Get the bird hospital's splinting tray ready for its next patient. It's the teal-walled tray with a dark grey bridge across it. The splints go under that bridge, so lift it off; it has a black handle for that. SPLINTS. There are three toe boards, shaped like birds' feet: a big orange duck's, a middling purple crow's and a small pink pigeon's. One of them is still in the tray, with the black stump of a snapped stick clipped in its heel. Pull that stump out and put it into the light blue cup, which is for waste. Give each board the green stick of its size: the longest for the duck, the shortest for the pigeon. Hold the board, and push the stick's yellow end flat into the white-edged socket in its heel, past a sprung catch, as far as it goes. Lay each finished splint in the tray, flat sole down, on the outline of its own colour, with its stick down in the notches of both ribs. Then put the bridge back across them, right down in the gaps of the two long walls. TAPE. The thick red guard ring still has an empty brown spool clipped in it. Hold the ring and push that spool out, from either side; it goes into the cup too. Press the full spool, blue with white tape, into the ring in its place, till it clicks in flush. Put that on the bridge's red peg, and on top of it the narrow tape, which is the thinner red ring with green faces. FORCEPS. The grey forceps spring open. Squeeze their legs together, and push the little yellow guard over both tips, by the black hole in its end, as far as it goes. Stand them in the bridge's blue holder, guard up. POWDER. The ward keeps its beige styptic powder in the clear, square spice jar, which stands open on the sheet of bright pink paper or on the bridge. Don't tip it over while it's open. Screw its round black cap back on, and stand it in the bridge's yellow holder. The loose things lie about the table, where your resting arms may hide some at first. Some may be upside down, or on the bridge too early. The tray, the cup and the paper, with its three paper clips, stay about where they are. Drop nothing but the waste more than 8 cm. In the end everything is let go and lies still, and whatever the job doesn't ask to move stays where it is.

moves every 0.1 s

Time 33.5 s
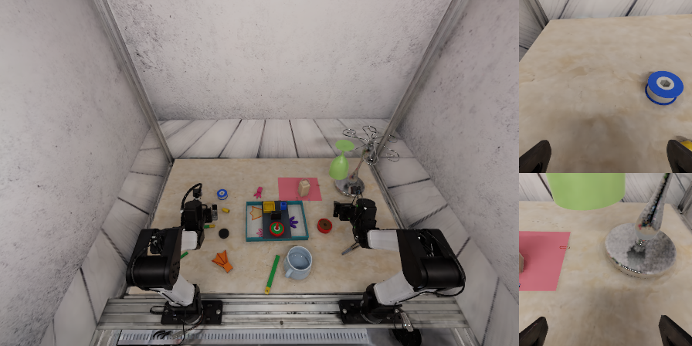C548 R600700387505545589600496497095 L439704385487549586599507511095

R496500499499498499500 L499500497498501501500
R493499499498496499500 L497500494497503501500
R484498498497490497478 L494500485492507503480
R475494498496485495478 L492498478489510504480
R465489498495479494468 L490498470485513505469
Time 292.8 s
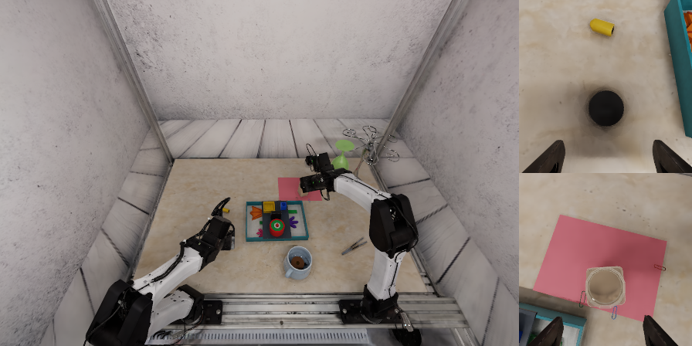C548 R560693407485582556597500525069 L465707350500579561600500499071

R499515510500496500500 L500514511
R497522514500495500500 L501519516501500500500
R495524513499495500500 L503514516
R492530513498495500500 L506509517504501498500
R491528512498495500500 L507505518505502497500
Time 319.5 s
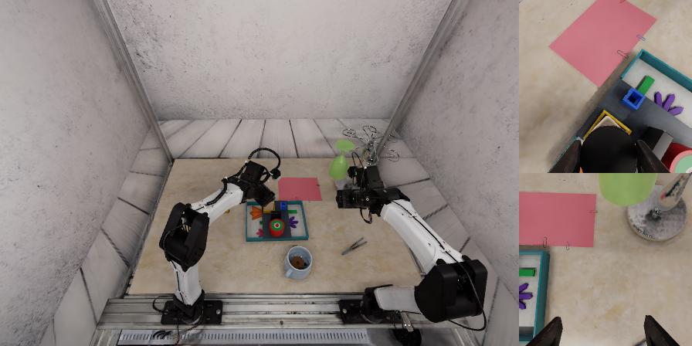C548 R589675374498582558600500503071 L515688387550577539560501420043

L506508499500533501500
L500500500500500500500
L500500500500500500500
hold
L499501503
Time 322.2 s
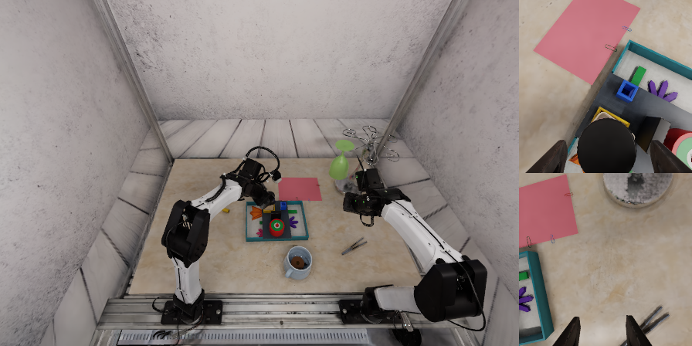C548 R593680368503588548596510475040 L514689386553579531551500414067

R515536471483525506500 L488462494
R515536470482525506500 L483458494502505501495
R515535470482525505500 L479460494501508502495
R515534470482525506500 L472477494500515506494
R514533469482524506500 L467493493498519509494
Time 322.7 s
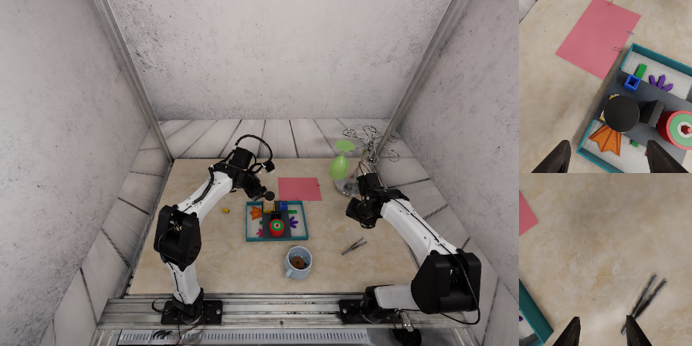C548 R598689360507595531584512447040 L505676387552579532548505412060

R513533468482524506500 L464507492496524512494
R510533467482523507500 L464518493495526513494
R509532467482523507500 L464529493494528514494
R509532466482524508500 L464534491493529514494
R508529468483522507500 L464533491493529513494
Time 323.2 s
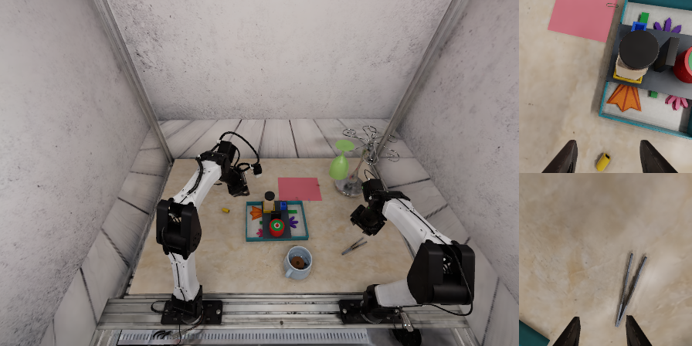C548 R604697353505599515564508424040 L489680389544588519523509403049

R506528468483520507500 L465530492494529512495
R502521474487514505500 L476523491495523509500
R500517477489510504500 L475525491495522509500
R499514480490507503500 L473528493495522510500
R499513481490505503500 L477525495495519509500
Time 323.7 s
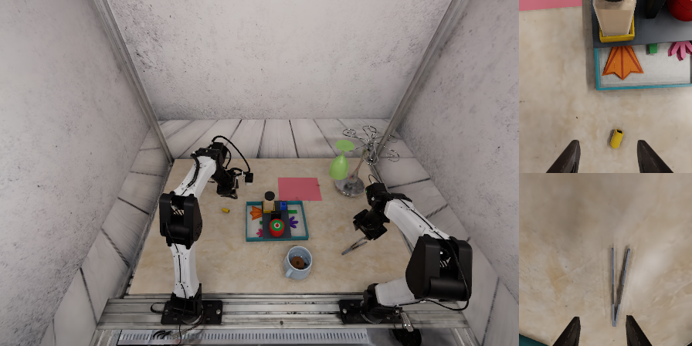C548 R605701350502600508552506415040 L479686389538592508498510400046

R499513482491504502500 L472530496494519509500
R498512483491502501500 L472530494494519509500
R498511483492502501500 L474528494494518509500
R498510484492501501500 L476527494494516508500
R498510484492501501500 L480524494494514507500
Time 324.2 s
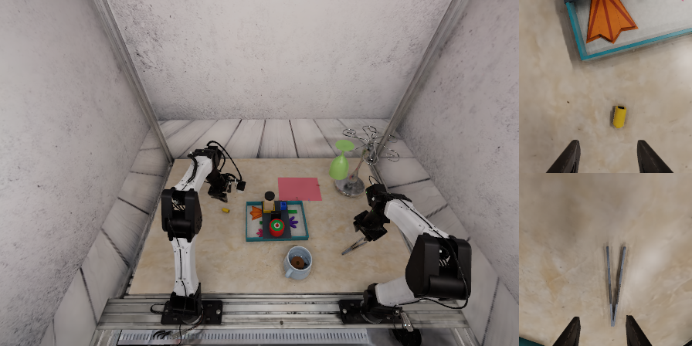C548 R605702348500600505549504413040 L468696390527596501478507403046

R499508486493501501500 L484522494495512505500
R499505491495500500500 L486520494494510504500
R500502495 L489518494494509504500
L491518493494507503500
L493517493494506502500
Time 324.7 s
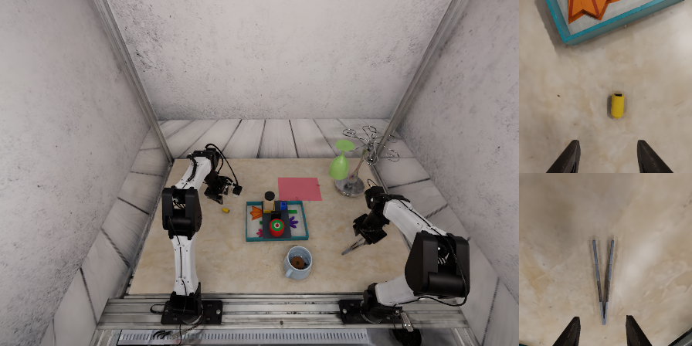C548 R605704345500600500549500413040 L463699391522598498468506405046

L493516494494505502500
L492517493494505502500
L493519493493505502500
L495517493493504501500
L497515492493503501500
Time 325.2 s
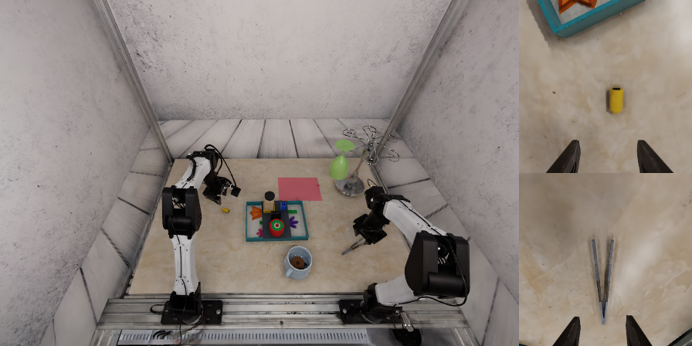C548 R605704345500600500549500413040 L461701391520598498465505407046

L498513492494502500500
L498511493494502500500
L499511492494502500500
L499511491493502500500
L499510492494501500500
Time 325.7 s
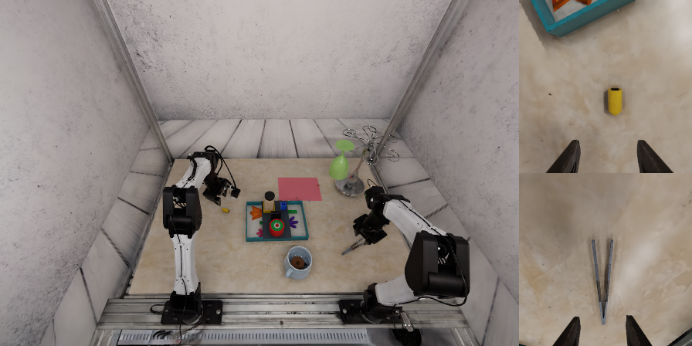C548 R605704345500600500549500413040 L461703391519598495463503407046

L499506493495501500500
L500501496
L500499498
hold
hold
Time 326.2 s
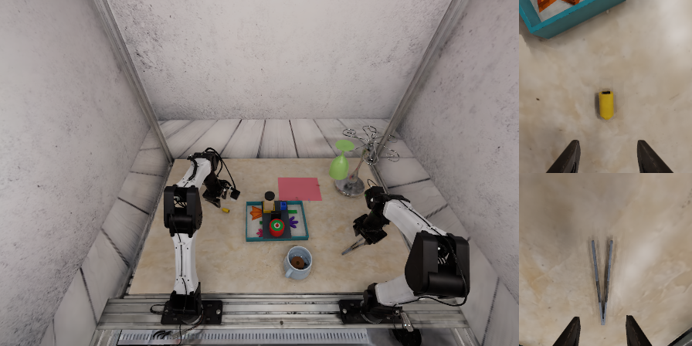C548 R605704345500600500549500413040 L461704389519598492463499407046

hold
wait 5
R500504501 L501504500
R500509501 L502508500500499500500
R500518502 L504518499501498500500
R500524503 L505526498
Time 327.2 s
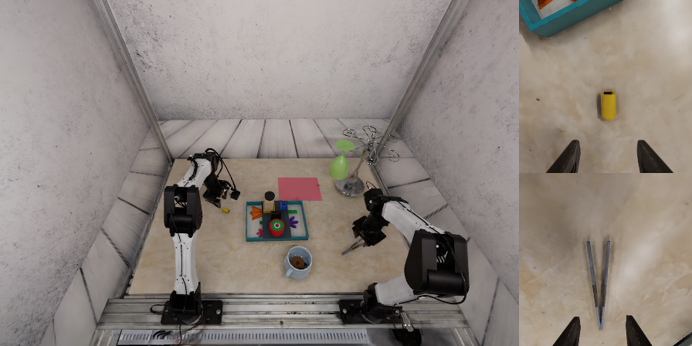C548 R605708344500600498549498413040 L461707389519598492463499407046

R500519505 L505524498
R500516507504500500500 L505518503502498499500
R501513510505500500500 L505516504503498499500
R501514508504500500500 L505518500
R500513507 L506518499
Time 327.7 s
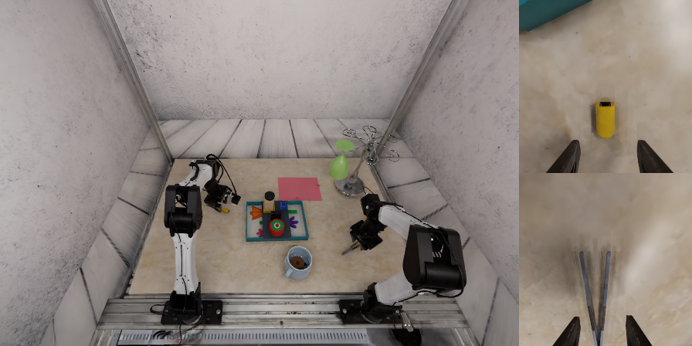C548 R605715344500600498549498413040 L460713389519598493464500407046

R500508507 L506512500
R500507506 L507511500
R500507506 L507512498
R500509504 L508514497
R500508504 L507513497
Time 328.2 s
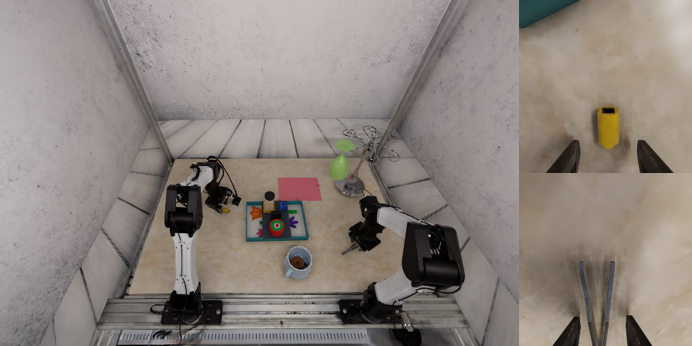C548 R605718344500600499549499413040 L461716389519598494465501406046

R500506505 L507512497
R500504505 L506510497
R500503504 L506508497
R500502503 L506507497
R500501502 L506506496
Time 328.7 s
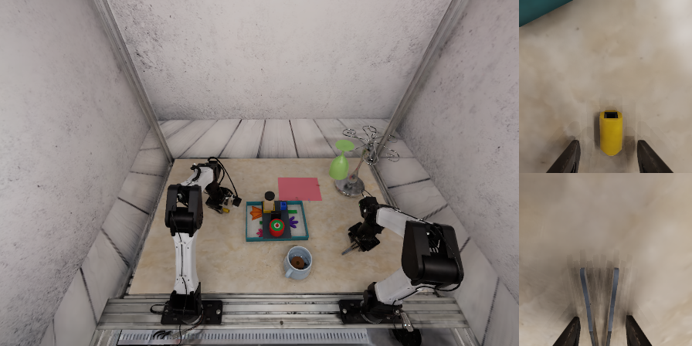C548 R605719345500600500549500413040 L461718390519598494465501406046

R500501502 L506506496
R500501502 L505505496
L504503499
R500500501500500501460 L502501500500499499460
R500500501500500501460 L501500500500499500460
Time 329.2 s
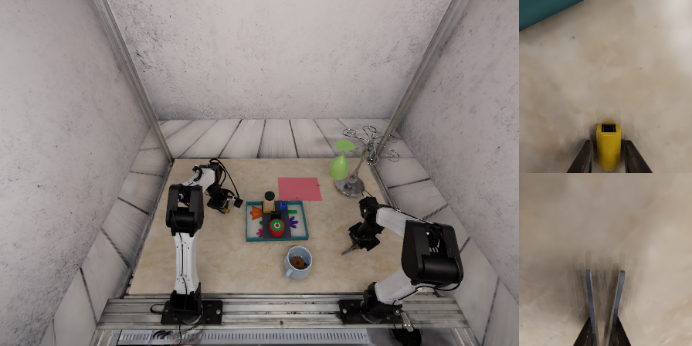C548 R605720345500600500549500413011 L463719389519598494465501406020

R499500501500500501483 L500500500500500500476
L500500499500500500485
R499500502 L500499499500500500485
R499500502 L500499499500500500485
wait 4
R499495501 L500495499
R500490501 L499490500
R499477502 L499477499
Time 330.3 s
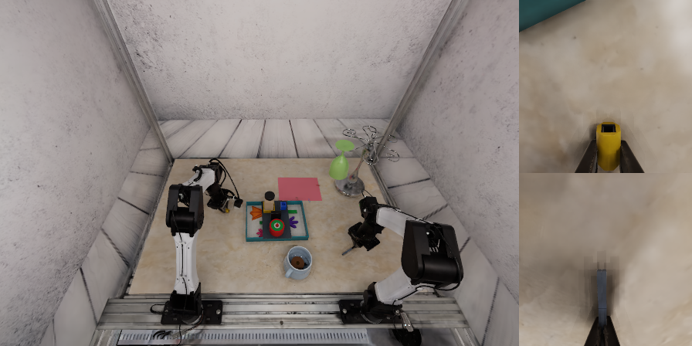C548 R605719345499600499549500413005 L463719388520598493466500406016

R498464503501499500496 L499463498501501501490
R492459508504495502496 L502452495505503502490
R486458511507492503496 L505444493510506504490
R475469515509486506496 L511444485516510507490
R466479518510481508496 L514451478519512510490
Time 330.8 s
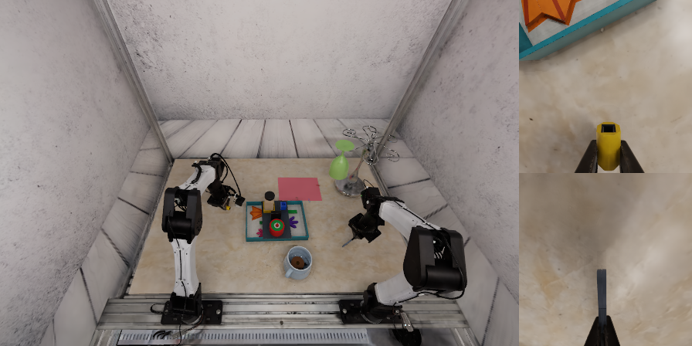C548 R601709350496600506555507417005 L466707383517598498460505408016

R461485522512479509496 L515461476522514512490
R459486526515478510496 L514466482525514513490
R458485530517477510496 L513467487527513513490
R457484531518477510496 L513465491528512513490
R455484529518477511496 L513463492529512513490
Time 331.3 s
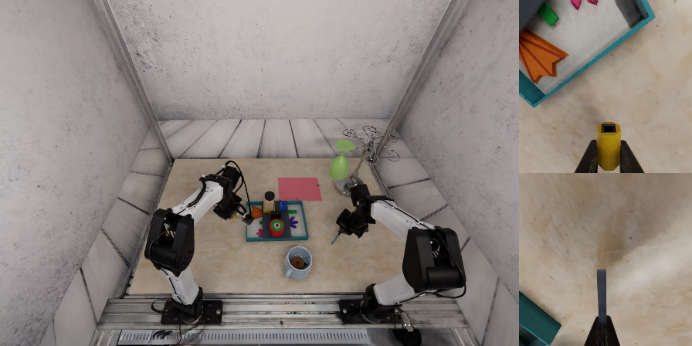C548 R587707357481597515574524437005 L476697369506598518441518421016

R454484528519477511496 L513463491529512513490
R453484526519477511496 L513463490529511513490
R452484523518476511496 L513462490528511513490
R452485519518476511496 L513461490528510512490
R451485516517476511496 L513461489529510512490
